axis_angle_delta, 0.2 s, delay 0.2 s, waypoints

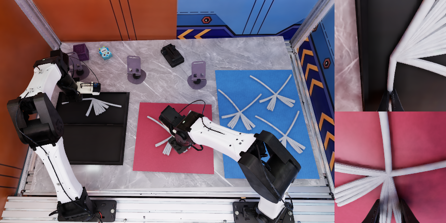R 246 -30 21, 6 6 -100, 67 -74 0, 29. L 443 411 16, 0 0 -100, -99 -13 0, 4. Camera 18 4 863, 40 3 -92, 1 -100 -2

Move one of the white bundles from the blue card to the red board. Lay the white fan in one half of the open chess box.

right position: 0.0 0.0 0.0; rotation: 0.38 -0.64 0.67 0.5; gripper: 4.8
left position: 0.1 0.1 0.1; rotation: 0.45 0.54 0.72 0.5; gripper: 2.2
